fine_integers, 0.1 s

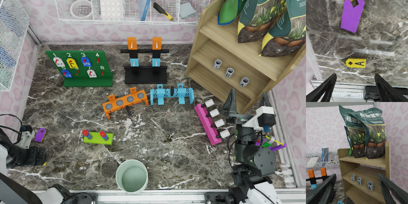R 295 -289 326, 94 -9 34, -6 -99 -11, 94. L 149 455 53, 0 1 -100, 10 -100 -1, 81. Camera 21 -1 896, 40 -1 -91, 0 -100 1
29524,-28898,32611,-17910,1957,-25572,9420,14910,45465,5300,-31299,-1561,-42,8138

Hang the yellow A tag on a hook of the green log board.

29521,-28896,32624,-17904,1956,-25574,9420,15449,46138,3610,-31086,-1313,-487,8142
